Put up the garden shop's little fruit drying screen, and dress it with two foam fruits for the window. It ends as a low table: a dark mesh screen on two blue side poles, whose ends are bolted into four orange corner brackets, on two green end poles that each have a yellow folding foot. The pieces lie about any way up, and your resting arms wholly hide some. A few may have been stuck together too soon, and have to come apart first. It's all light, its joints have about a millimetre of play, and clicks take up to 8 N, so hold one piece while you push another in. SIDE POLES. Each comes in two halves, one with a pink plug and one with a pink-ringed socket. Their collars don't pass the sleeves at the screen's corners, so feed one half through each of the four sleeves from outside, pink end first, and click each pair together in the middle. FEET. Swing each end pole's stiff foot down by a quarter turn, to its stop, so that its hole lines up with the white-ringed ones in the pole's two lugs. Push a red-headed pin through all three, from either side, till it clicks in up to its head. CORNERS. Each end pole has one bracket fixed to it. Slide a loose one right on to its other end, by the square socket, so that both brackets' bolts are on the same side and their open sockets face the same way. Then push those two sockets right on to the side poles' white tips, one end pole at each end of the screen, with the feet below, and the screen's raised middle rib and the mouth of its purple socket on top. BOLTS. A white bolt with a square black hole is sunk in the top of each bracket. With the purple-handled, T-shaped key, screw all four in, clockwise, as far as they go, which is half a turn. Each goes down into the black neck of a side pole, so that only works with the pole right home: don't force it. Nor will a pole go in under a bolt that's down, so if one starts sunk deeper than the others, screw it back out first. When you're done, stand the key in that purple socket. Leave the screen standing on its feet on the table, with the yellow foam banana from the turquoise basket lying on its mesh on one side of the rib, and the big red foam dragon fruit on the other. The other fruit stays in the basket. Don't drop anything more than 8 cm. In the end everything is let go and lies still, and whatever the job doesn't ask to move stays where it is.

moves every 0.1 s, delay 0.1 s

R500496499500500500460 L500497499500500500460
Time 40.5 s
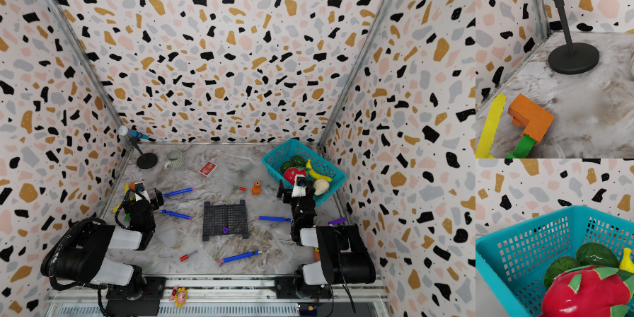C550 R567685376504511599600499496095 L401695367457521588590516541096

R500493498500500500460 L500494499500500500460
R500488497500500500464 L500490498500500500463
R500483497501500500484 L501486498501500500484
R500482497501500500492 L501486498501500500492
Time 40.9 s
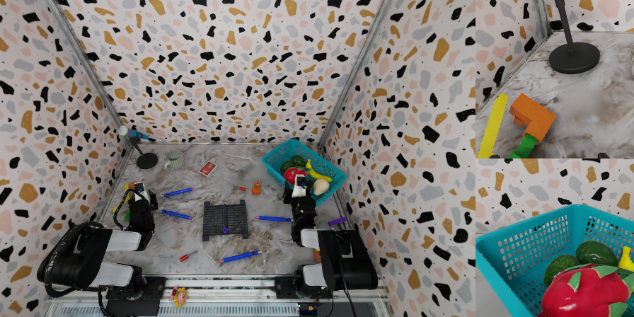C550 R567683375504512599600499496050 L401693367457521588590516541051

R500483497 L501487498
R500482497 L501486497
R500480496 L502483497
R502480497499501500500 L502481498500500500500
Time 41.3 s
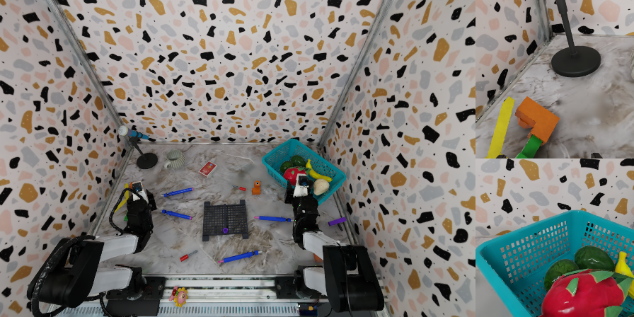C550 R567678373504511599600499496050 L401690364457521588590516540051

R504481499497501500500 L501481499499500500500
R508485501493502500500 L500480501497500501500
R511489501490503499500 L499481503495501501500
R518492500486505499500 L498482505491502501500
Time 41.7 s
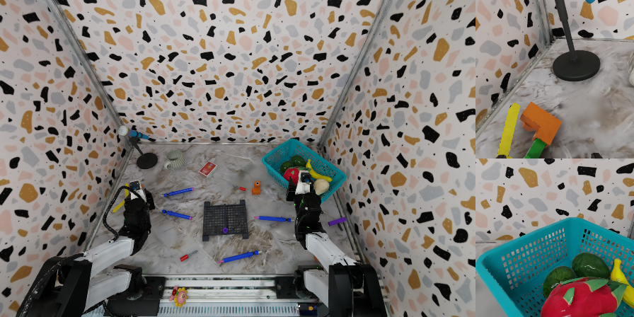C550 R569672373506514599600498494050 L401685364457523588590516540051

R521495498482505499500 L497484507488503501500
R524496494479506500500 L495484507483504501500
R524498490476506501500 L494486505480505501500
R523501483474505502500 L493487501477506500500
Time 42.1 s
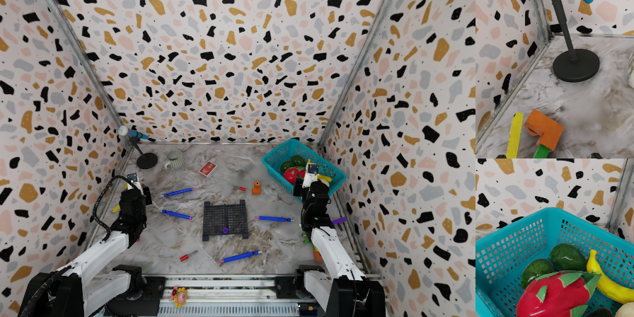C550 R577668373515530594599496486050 L399679367459533585591520536051

R522503477472505504500 L493490497474507499500
R520504469471505505500 L493491491472508497500
R517504464471504506500 L494493487471509495500
R513504457470504508500 L496495480470509493500
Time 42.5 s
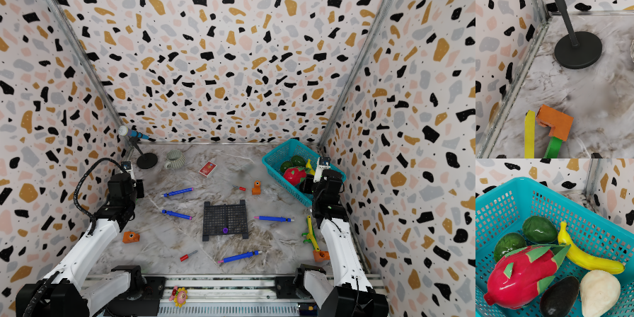C550 R586664368522551583597494478050 L395672367464552578593524528051

R510504452470504509500 L498496474470509490500
R502508463477502508500 L502500477477508492500
R498507460478502509500 L504498473479507491500
R496505456477502510500 L506497469479507490500
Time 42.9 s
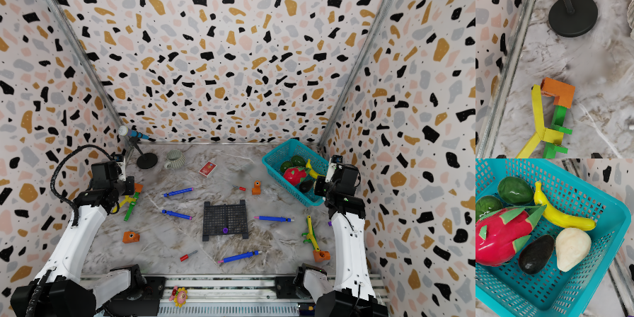C550 R591663356523571566596495473050 L394670361475573564597519516051

R498499460481502509500 L504491474483506491500
R495495459483502509500 L505487473485505490500
R491499459483501509500 L508490472485505490500
R491498461484501509500 L507490473486504490500
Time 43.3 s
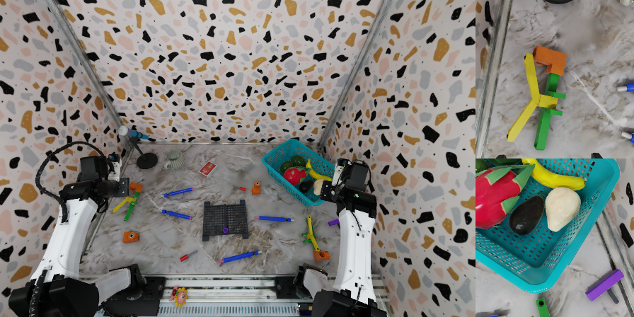C550 R593660346521581554595496469050 L394665354483583554598512512051

R491498466487501508500 L507490475488504491500
R491501474490500507500 L506494481491503493500
R490501478491500507500 L506495483493503494500
R491500482493499506500 L506494486494502495500
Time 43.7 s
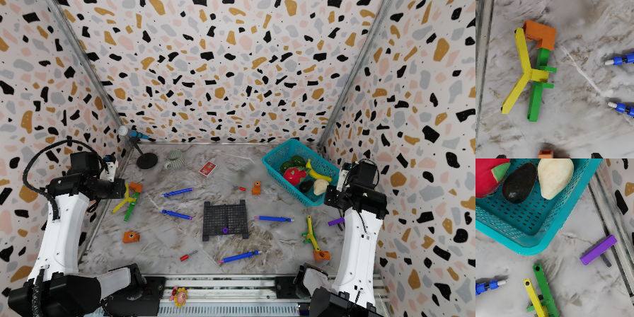C550 R592659339519587546594497467050 L395664349490588547599506510051

R492497484494500505500 L505492488496502496500
R492498485495500505500 L504491490497502496500
R492497486495500505500 L503492490497502496500
R493498486495500505500 L503491491497502496500
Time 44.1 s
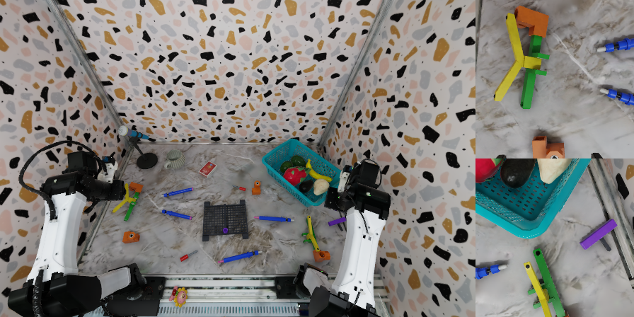C550 R591658335518589542594498466050 L396663347493590544599503510051

R493497486495500505500 L503491491497502496500
R493498488496499504500 L503493493497502497500
R493499491497499504500 L502494494498501498500
R494500494498499503500 L502495496
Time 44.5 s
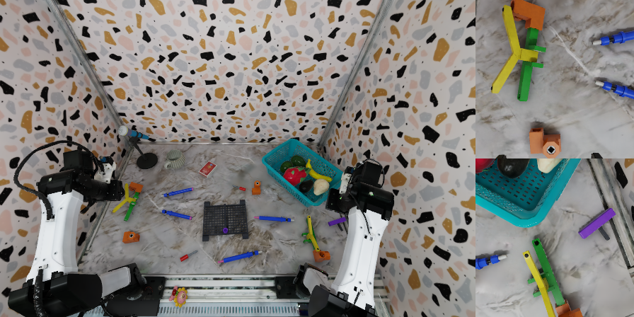C550 R591658333517590540594498465050 L397662345495591542600501510051

R495499495499499503500 L502495497
R495499496499499503500 L501495498
R495499496499499503500 L501494499
R495499497 L501495499
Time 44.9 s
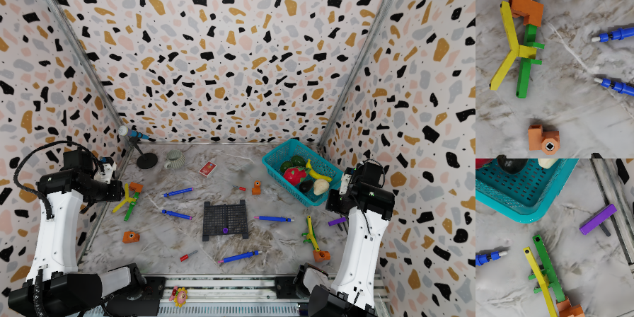C550 R590658332515591539594499465050 L397661345496591542600500509051

R497500499 L501498499
hold
hold
hold
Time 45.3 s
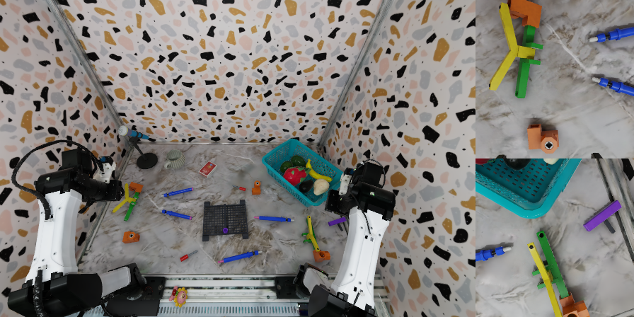C550 R590658332514591539594500466050 L397660345496591542600500509051

hold
hold
R489509506499488499488 L503508505498510502487
R477519512497477500488 L507515510495519505487
R460532517496462500493 L512527516492532507493
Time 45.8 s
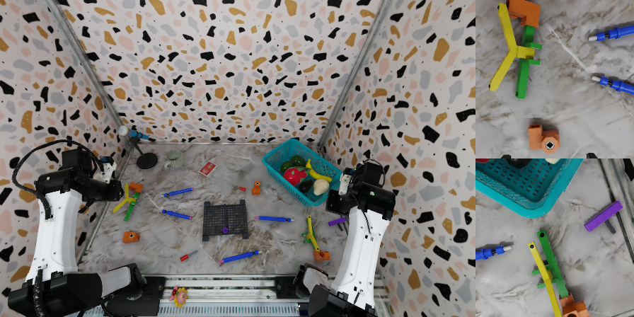C550 R586660333509592538598500478039 L398663346498592539600502499039

R449541520496452500500 L516534520491541509500
R443545517498446500500 L521539521492549509500
R440544513500444500500 L523542519493552509500
R439543505502443500500 L524543516494554507500
